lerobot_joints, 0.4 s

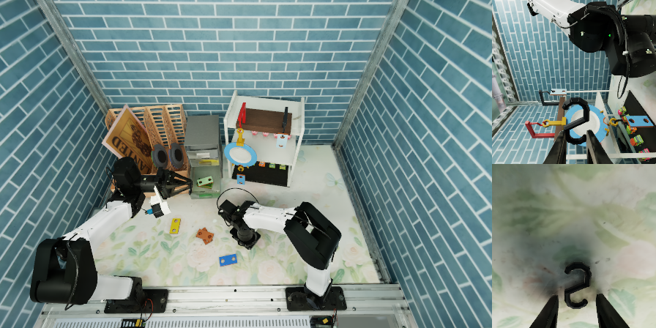R joints 51 104 63 -48 2 91, 197 -67 14, 1 -1 -100, -64 -77 0, 38. L joints -3 80 48 30 87 93, 287 119 294, -1 -100 0, -1 0 -100, 21. Camera -128 -60 894, 64 -1 -77, -1 -100 1
{"right_j1.pos": 51.0, "right_j2.pos": 104.2, "right_j3.pos": 62.6, "right_j4.pos": -48.2, "right_j5.pos": 1.6, "right_j6.pos": 90.7, "right_grip.pos": 41, "left_j1.pos": -3.2, "left_j2.pos": 80.4, "left_j3.pos": 48.0, "left_j4.pos": 29.5, "left_j5.pos": 86.9, "left_j6.pos": 92.6, "left_grip.pos": 23}

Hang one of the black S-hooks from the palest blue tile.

{"right_j1.pos": 51.0, "right_j2.pos": 100.4, "right_j3.pos": 66.5, "right_j4.pos": -55.4, "right_j5.pos": 0.9, "right_j6.pos": 89.6, "right_grip.pos": 42, "left_j1.pos": -3.2, "left_j2.pos": 80.4, "left_j3.pos": 48.0, "left_j4.pos": 29.4, "left_j5.pos": 86.9, "left_j6.pos": 92.7, "left_grip.pos": 17}
